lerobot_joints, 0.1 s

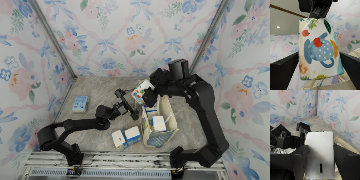R joints 31 79 117 -74 -18 -15, 237 -100 446, 50 66 -56, 81 -58 4, 40. L joints -53 90 44 75 11 33, 240 -65 366, 36 -80 48, -58 -59 -56, 85. Camera -126 -51 867, 63 1 -77, 3 -100 1
{"right_j1.pos": 31.2, "right_j2.pos": 78.7, "right_j3.pos": 117.2, "right_j4.pos": -74.3, "right_j5.pos": -18.2, "right_j6.pos": -14.9, "right_grip.pos": 46, "left_j1.pos": -52.8, "left_j2.pos": 90.0, "left_j3.pos": 44.2, "left_j4.pos": 75.0, "left_j5.pos": 11.3, "left_j6.pos": 33.4, "left_grip.pos": 99}

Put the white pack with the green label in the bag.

{"right_j1.pos": 31.2, "right_j2.pos": 78.7, "right_j3.pos": 117.2, "right_j4.pos": -74.4, "right_j5.pos": -18.2, "right_j6.pos": -14.9, "right_grip.pos": 0, "left_j1.pos": -52.6, "left_j2.pos": 89.4, "left_j3.pos": 42.9, "left_j4.pos": 75.6, "left_j5.pos": 11.3, "left_j6.pos": 33.4, "left_grip.pos": 99}
